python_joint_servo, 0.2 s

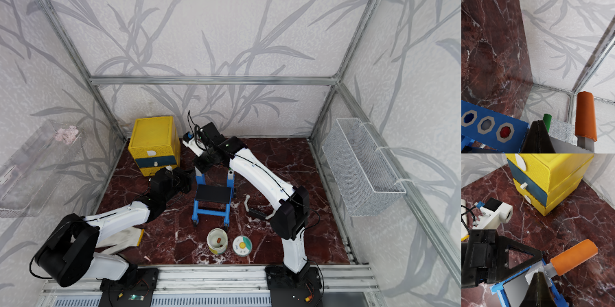R joints 43 112 116 -55 -8 -9, 363 57 266, 37 53 -76, 81 -58 -1, 0. L joints -29 82 37 28 1 -97, 372 86 190, 82 -50 -29, 32 -4 95, 0. Camera -119 -61 903, 63 -1 -77, -1 -100 1
right.servo_j([0.757, 1.948, 2.021, -0.963, -0.140, -0.162])
right.gripper.move(0.000)
left.servo_j([-0.510, 1.430, 0.647, 0.493, 0.023, -1.696])
left.gripper.move(0.000)

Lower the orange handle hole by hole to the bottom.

right.servo_j([0.755, 1.984, 2.014, -1.025, -0.135, -0.162])
left.servo_j([-0.496, 1.411, 0.620, 0.482, -0.017, -1.687])
